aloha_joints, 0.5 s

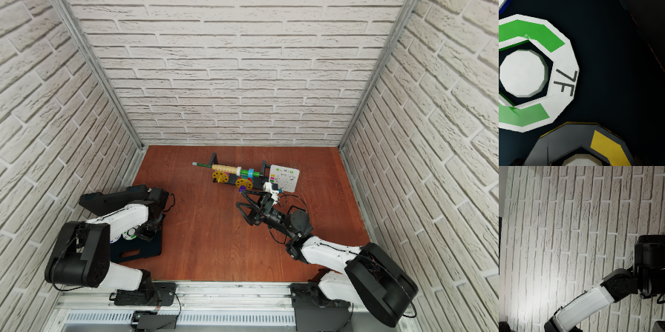R joints 39 71 18 70 -25 98, 229 -34 284, 42 87 26, 9 24 -97, 93. L joints -4 84 38 -37 -27 -77, 235 361 35, 13 45 -89, 96 -28 0, 66. Camera -112 -58 881, 63 0 -78, 1 -100 0
[-0.072, 1.475, 0.658, -0.647, -0.475, -1.346, 0.71, 0.675, 1.237, 0.307, 1.227, -0.437, 1.707, 1.00]

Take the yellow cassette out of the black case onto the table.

[-0.079, 1.422, 0.723, -0.790, -0.474, -1.354, 0.64, 0.991, 1.393, 0.400, 1.227, 0.029, 1.459, 1.00]
